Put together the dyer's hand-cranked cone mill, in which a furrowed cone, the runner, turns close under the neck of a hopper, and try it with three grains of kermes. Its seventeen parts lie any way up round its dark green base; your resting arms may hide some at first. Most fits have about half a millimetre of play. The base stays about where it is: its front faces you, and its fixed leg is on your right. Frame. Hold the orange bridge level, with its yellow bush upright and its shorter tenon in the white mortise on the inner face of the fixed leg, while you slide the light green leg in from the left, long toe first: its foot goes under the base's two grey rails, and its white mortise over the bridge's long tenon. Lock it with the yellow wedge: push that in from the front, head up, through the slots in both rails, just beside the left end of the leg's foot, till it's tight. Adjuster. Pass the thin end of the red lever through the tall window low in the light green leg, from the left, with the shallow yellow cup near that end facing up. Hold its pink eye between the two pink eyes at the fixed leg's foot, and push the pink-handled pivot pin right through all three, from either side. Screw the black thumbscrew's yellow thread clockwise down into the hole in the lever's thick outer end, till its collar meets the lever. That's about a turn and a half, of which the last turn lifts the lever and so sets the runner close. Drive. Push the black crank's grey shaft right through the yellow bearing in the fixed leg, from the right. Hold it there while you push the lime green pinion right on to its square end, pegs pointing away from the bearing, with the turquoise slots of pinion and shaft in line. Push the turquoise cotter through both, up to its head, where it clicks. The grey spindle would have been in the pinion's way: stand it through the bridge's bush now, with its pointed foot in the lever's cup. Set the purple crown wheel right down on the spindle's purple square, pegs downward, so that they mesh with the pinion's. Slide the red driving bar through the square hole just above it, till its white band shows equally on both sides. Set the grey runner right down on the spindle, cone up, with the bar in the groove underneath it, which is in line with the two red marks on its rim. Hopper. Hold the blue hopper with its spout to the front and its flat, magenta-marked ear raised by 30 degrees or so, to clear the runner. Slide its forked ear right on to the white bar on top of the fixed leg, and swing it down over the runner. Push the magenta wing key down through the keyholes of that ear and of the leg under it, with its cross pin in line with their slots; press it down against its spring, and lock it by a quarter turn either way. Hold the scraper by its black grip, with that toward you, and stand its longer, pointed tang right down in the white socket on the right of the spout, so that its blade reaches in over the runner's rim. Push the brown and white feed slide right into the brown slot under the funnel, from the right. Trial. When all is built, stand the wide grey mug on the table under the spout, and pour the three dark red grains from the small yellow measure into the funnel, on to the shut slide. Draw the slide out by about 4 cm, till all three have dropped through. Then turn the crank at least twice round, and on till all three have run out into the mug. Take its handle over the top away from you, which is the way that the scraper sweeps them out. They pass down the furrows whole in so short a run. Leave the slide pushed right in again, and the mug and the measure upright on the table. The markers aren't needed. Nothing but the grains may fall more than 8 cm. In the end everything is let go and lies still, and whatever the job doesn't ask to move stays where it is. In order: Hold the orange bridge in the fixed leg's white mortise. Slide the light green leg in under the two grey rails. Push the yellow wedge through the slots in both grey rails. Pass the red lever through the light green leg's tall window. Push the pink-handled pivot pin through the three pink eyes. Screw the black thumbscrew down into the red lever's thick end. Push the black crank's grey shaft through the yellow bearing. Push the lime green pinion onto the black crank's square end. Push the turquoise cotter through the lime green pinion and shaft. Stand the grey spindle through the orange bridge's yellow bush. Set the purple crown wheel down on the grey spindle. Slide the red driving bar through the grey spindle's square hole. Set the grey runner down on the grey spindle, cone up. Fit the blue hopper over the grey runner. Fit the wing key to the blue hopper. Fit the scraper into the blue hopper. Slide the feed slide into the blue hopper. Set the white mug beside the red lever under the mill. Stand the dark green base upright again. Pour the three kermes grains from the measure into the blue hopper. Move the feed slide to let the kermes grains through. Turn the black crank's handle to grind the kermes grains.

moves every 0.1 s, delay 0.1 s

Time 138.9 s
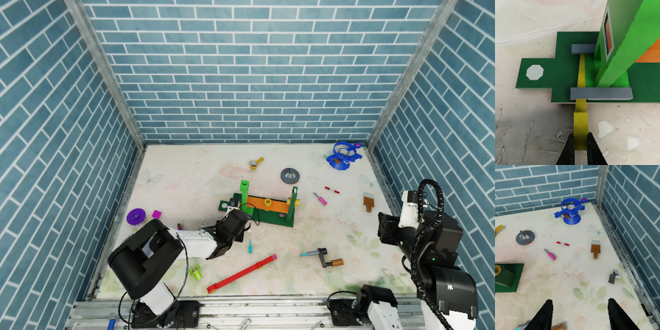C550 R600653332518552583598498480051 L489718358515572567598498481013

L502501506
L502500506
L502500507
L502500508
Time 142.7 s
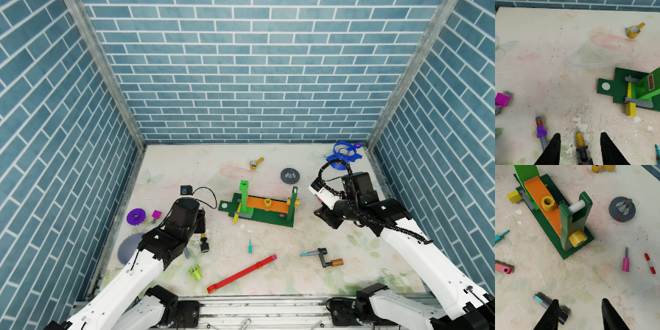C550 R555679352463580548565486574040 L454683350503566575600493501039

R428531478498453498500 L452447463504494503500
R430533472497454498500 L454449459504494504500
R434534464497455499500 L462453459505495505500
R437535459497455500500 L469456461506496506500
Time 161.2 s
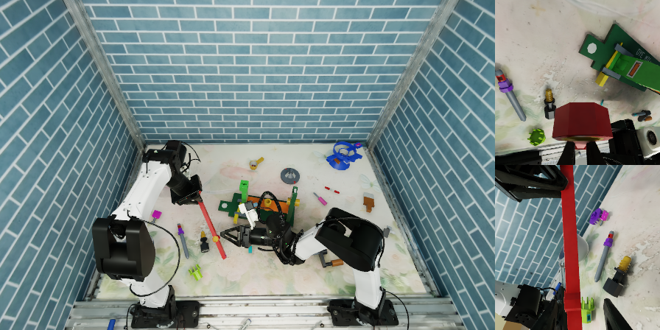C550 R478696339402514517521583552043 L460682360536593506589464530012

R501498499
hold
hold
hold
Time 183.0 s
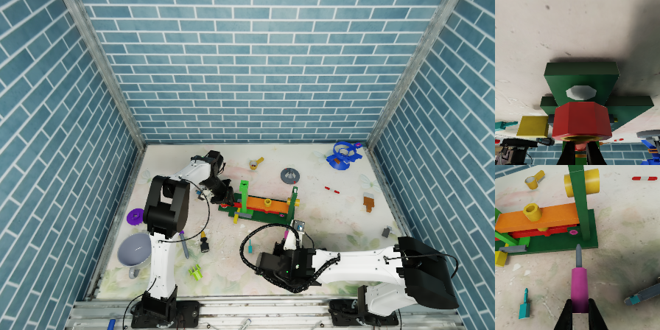C550 R533701334510561578598509480015 L487715378550586491518500598012

R497541528511501489490
R501528526510501492490
R504509522510501496490
R505499518509501497490
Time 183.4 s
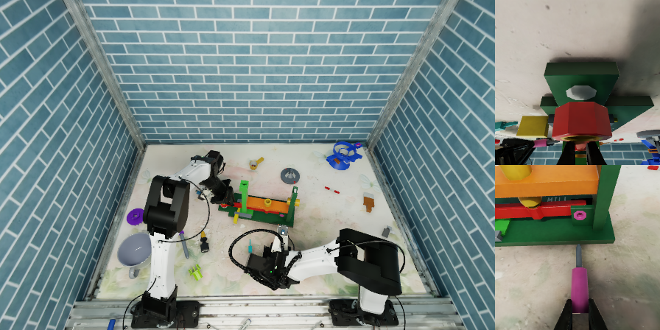C550 R529718341516557580598499481015 L487715378550586491518500598012

R507494512508501497490
R510494508507502496490
R513495506506502494490
R515496505505502494490
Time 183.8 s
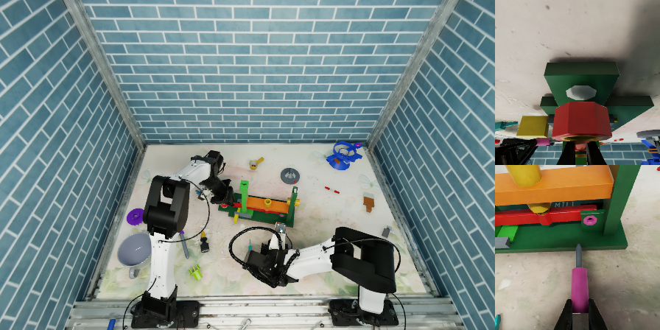C550 R527718343514555582598503482015 L487715378550586491518500598012

R515496505505502494490
R516496505505503494490
R514496504504503495490
R509496503503502496490
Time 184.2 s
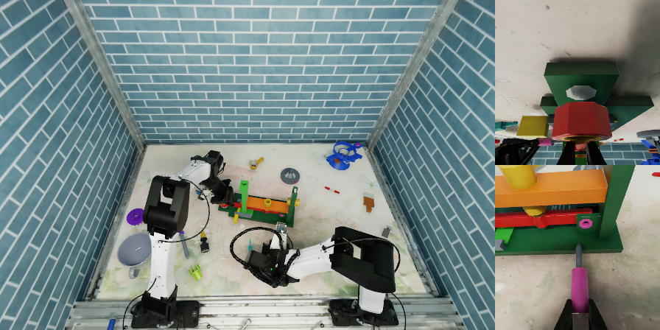C550 R529718344515553583598501482015 L487715378550586491518500598012

R506498501502501497490
R504500500
R503500499
hold
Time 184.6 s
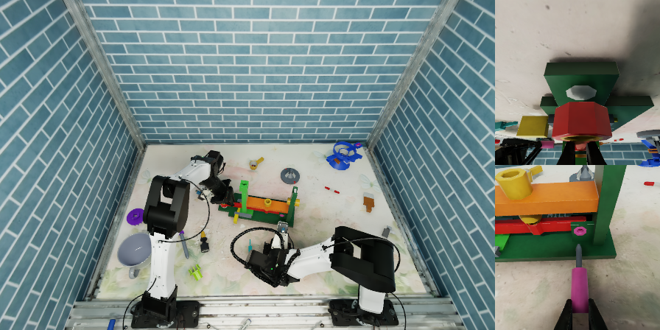C550 R531717345518550585598499480015 L487715378550586491518500598012

hold
hold
hold
hold
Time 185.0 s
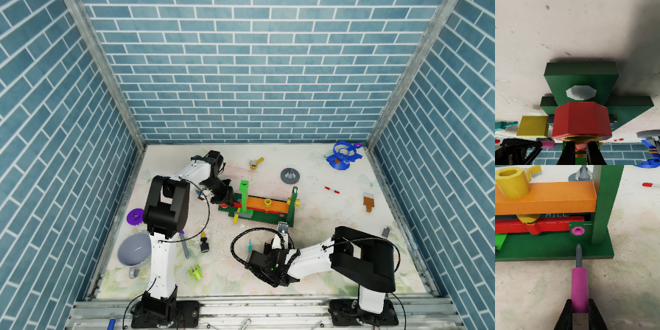C550 R531717344519550585598498480015 L487715378550586491518499598012

L500501500
L500502500
L500502500
L500503500
L501503500
L501503500
L500503500
L500503500
L500503500
L500503500
L500503499
L500503499
L500503499
L500503499
L500503499
L500502499
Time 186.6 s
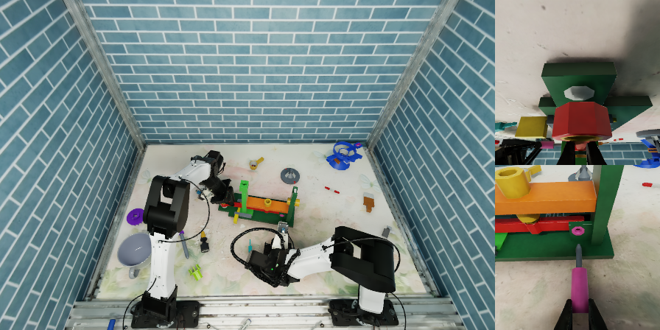C550 R531717344519550585598498480015 L487715378550586492518499598012

L500502499
L500502499
L500502499
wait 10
R500500502
R500500505
R501499507
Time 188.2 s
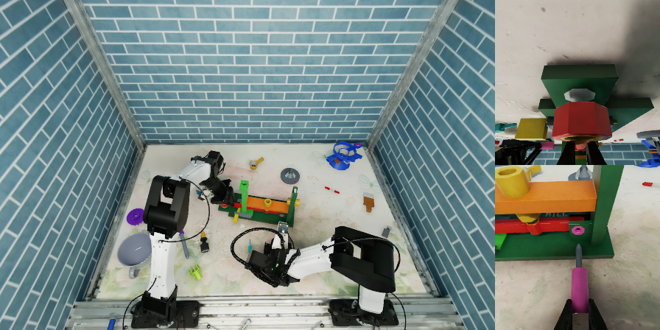C550 R531717344518550585598498480015 L487716378550586491518499598012

R501498510
R501498511499500500490
R500497510
R499497509
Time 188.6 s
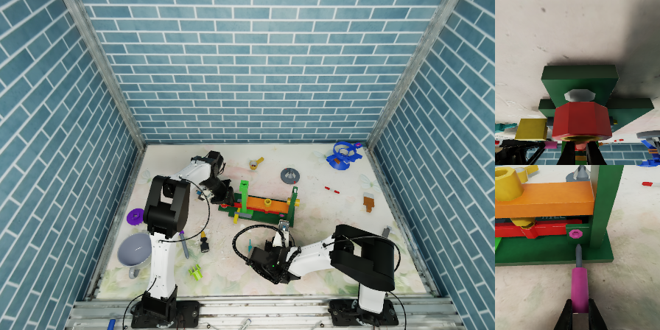C550 R532718347519551584598498479015 L487716378550586491518499598012

R498496508
R498496506
R498496505
R498496504
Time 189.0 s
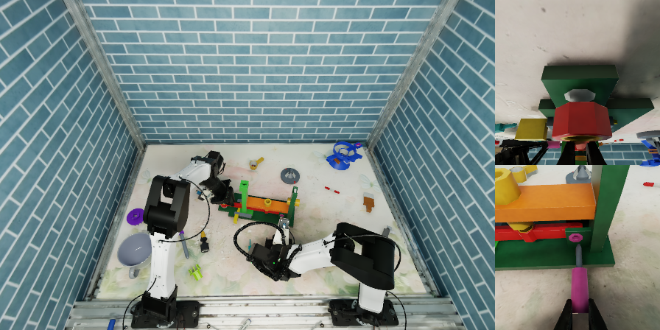C550 R532718348519551584598497479015 L487716378550586491518499598012

R498496503
R498496503
R498496503
R499497503
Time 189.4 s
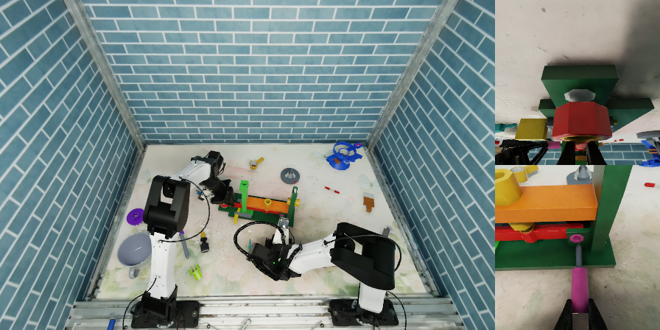C550 R532718348519551584598497479015 L487716378550586491518499598012

R499498502
hold
hold
hold
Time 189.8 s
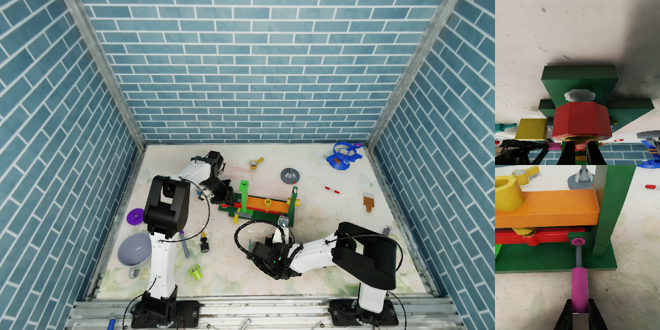C550 R532717349519551584598498480015 L487716378550586491518499598012

R499500499501500499490
R498500499
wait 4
R501499503502501498490
R502499505502501498490
R502498508502501498490
R501498510
R502498510
R501499510
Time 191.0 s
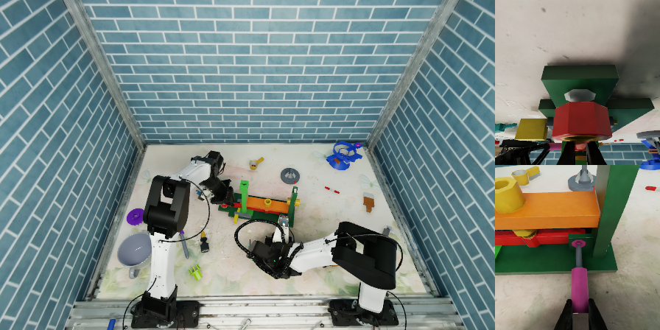C550 R532717350519551584598497480015 L487716378550586491518499598012

R501499510
R501500511
R502500512
R502500513
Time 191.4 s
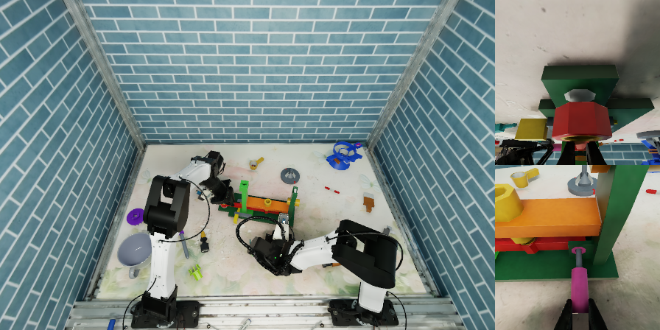C550 R533716352519551584598497480015 L487716378550586491518499598012

R501500512
R501500512
R501500512
R501500511
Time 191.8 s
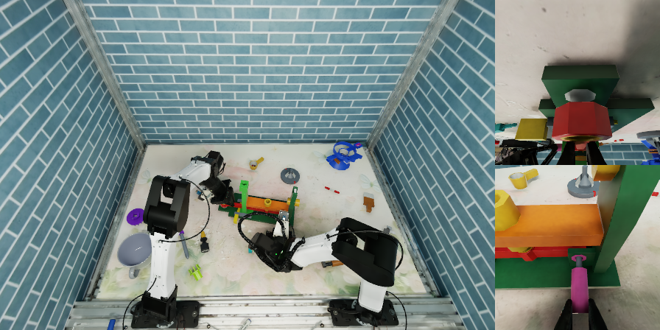C550 R533716355519551584598496480015 L487716378550586491518499598012

R501500512
R501500512
R501500513
R501500513
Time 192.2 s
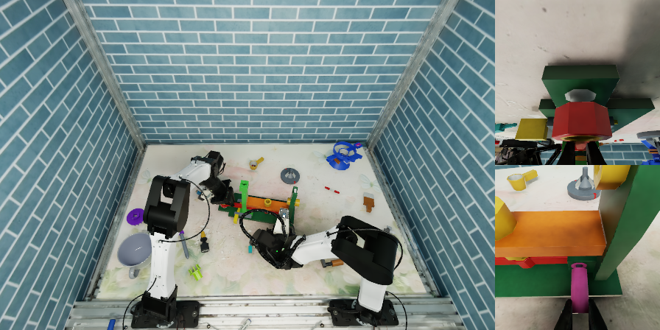C550 R534716357519551584598496480015 L487716378550586491518499598012

R501500511
R500500508
R500500500500500500490
hold
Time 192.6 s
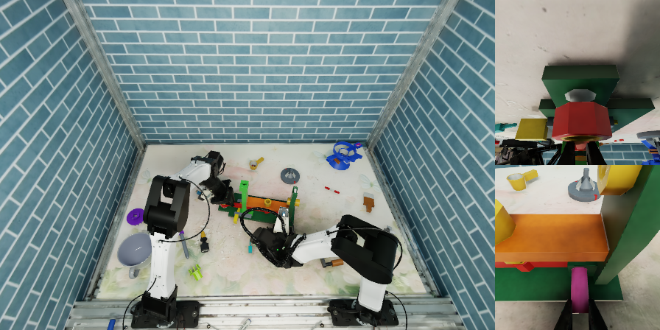C550 R534716358519551584598494481015 L487716378550586491518499598012

hold
hold
R500500501500500500528 L500499500500500500527
R500500500500500500528 L500500500500500500527
R500500500500500500522 L500500500500500500522
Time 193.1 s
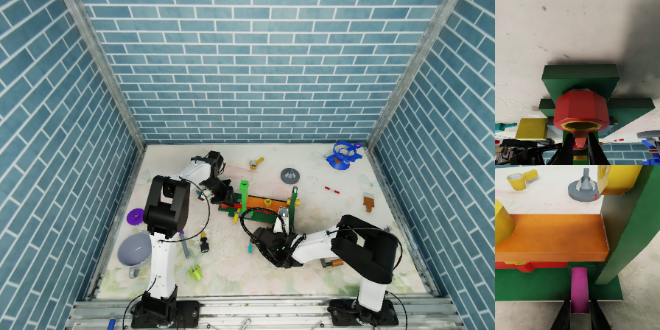C550 R534716358519551584598494481030 L488716378550586491518499598026

hold
hold
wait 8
R499499497 L495496502
R497497494 L492492504501500501500
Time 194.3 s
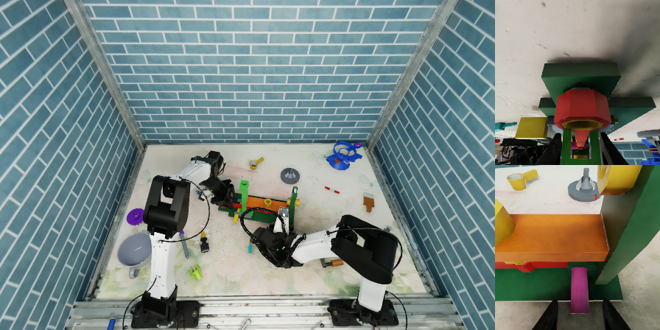C550 R534716358519551584598494481042 L488716378551586491518499598037

R497492487 L489485501
R497486481 L487478499502502501500
R501474476499499500500 L487471489505506503500
R509464475498499499500 L486463481509509505500
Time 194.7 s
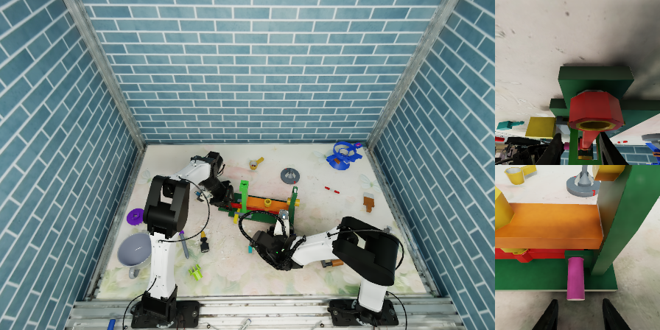C550 R534717355520552583598492481042 L487716376549586488520502598037

R529456482492499496500 L486463462515516509500
R545455487485498493500 L484470445518520513500
R559459487478494490500 L483483434519526517500
R567464485473490487500 L482490436522529519500
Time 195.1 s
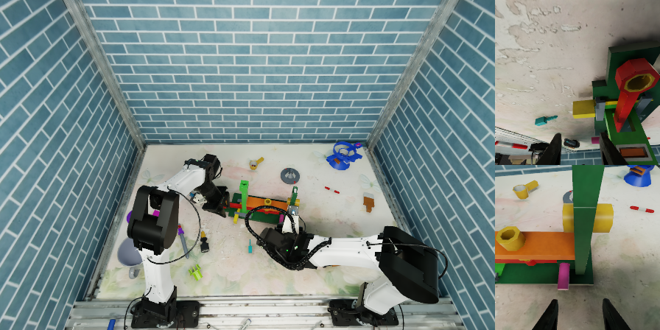C550 R541700350518556581598494482042 L481707361539592490534496594037

R567470479472486489500 L477496446525531520517
R564474474473483492500 L473498453527532521517
R560471478481486499500 L471500465529532522509
R555466482488489504500 L471502472530533523500
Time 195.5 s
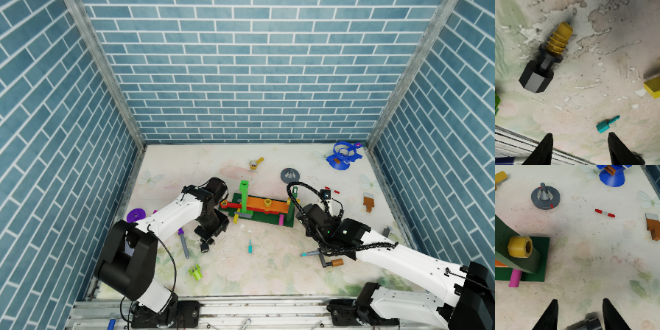C550 R562688348519568571598487486042 L476706339521598496560491579053

R550462485497493507500 L472505486530533523500
R546458486503495508500 L473507497530532524500
R541455482509496506500 L478505510529528522500
R538451478514496504500 L483503516528525520500
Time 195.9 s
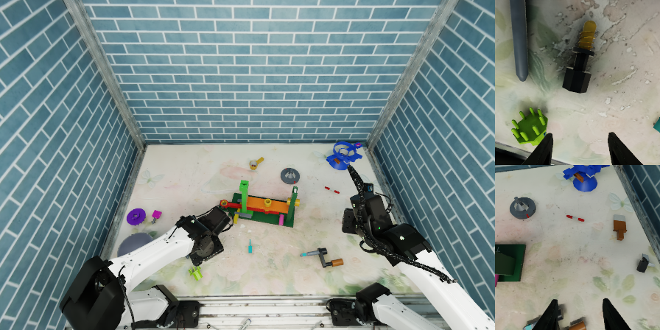C550 R587673343518570569598495480042 L467710325499598518588492546053

R527452475516495500500 L490498520523518514500
R519455475517494496500 L494495521519512509500
R505465482513492495500 L498492520515506505500
R497476490509491496500 L500492516511504502500
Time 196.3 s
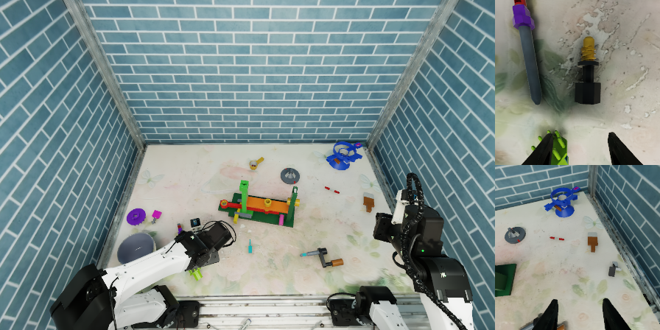C550 R602658333524557579596498472042 L462713325490594534596500528053

R492484498505491498500 L502493513509502501500
R491488502504492499500 L502494511507501500500
R491488503504493500500 L502494510507501500500
R492488504505494500500 L501495509506501499500
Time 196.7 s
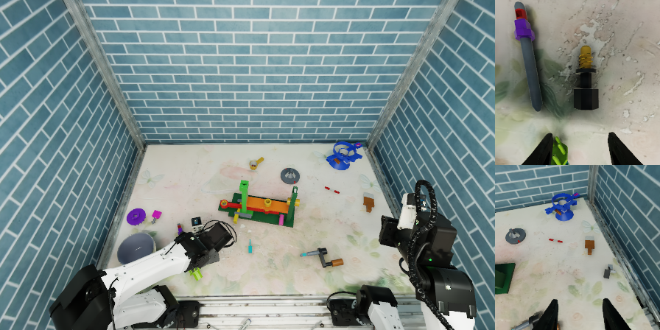C550 R602656331524554581597496474042 L462712326489592537597501526053

R493488504505495500500 L501495508505500499500
R493487504505495500500 L501497505504500499500
R494488504505496501500 L501498504
R495490503504497501500 L500499502
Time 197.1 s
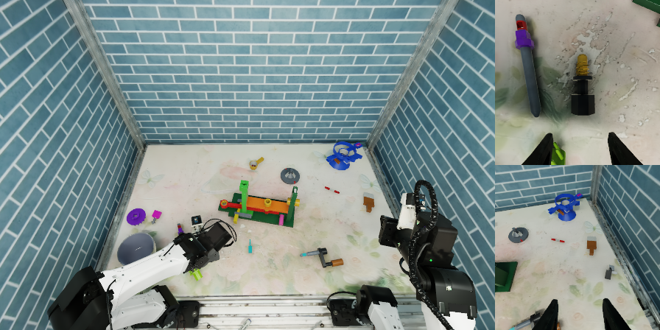C550 R601656331521554582597496477042 L463711329490590542597499525053

R497494503503498500500
R500496503
R500496502
R500498502
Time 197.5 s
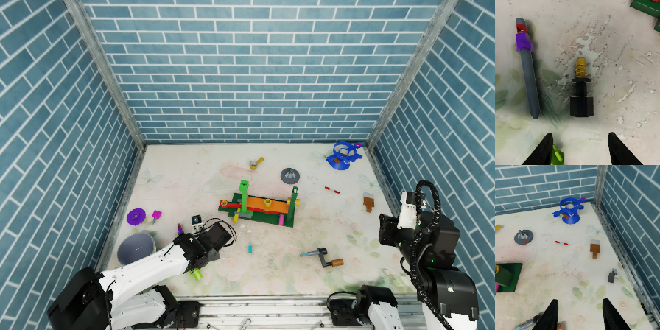C550 R600654332519552583598497480042 L463711329490590543597498525053

hold
R502500500
R502500500
hold
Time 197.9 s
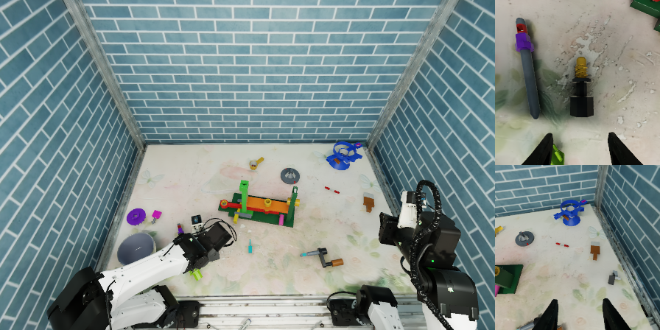C550 R600653332519551584598497480042 L463711329490590543597498525053

hold
L499503501
L499505503
L499512507499500500500
L500518511
L500523513
L503523514499501498500
